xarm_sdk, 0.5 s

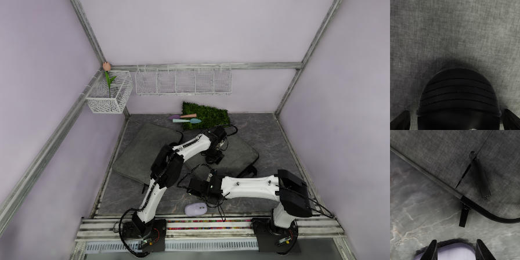R 136 17 58, 28 9 -96, -31 -94 -18, 35. L 349 -37 57, 17 -15 -97, -67 -74 0, 88. Camera -119 72 875, 64 -1 -77, -2 -100 0
right.set_servo_cartesian([136.5, 16.9, 57.5, -169.5, -13.5, -20.6])
right.set_gripper_position(326)
left.set_servo_cartesian([349.3, -37.1, 56.6, 180.0, -13.0, -42.2])
left.set_gripper_position(816)

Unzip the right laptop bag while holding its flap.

right.set_servo_cartesian([137.4, 17.2, 25.8, -168.5, -13.8, -21.2])
right.set_gripper_position(317)
left.set_servo_cartesian([337.0, -25.5, 31.4, 180.3, -7.4, -42.3])
left.set_gripper_position(822)
